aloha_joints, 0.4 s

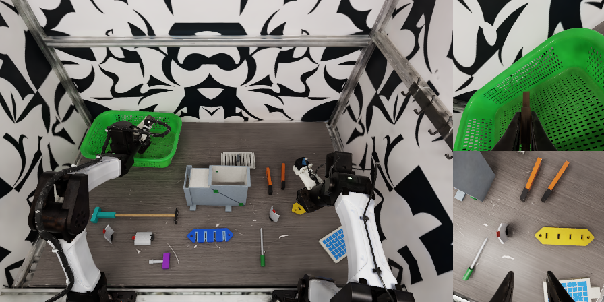R joints -10 69 63 -64 -14 -32, 261 -307 175, 38 18 -91, 42 -91 0, 32. L joints -6 112 71 18 -4 37, 563 260 147, 91 -1 -41, -27 -77 -57, 9. Camera -108 -57 884, 62 -1 -79, -1 -100 1
[-0.098, 1.952, 1.247, 0.311, -0.075, 0.650, 0.10, -0.176, 1.196, 1.094, -1.109, -0.245, -0.564, 0.35]

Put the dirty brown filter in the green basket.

[-0.098, 1.953, 1.247, 0.322, -0.074, 0.650, 0.00, -0.176, 1.196, 1.094, -1.109, -0.245, -0.564, 0.35]
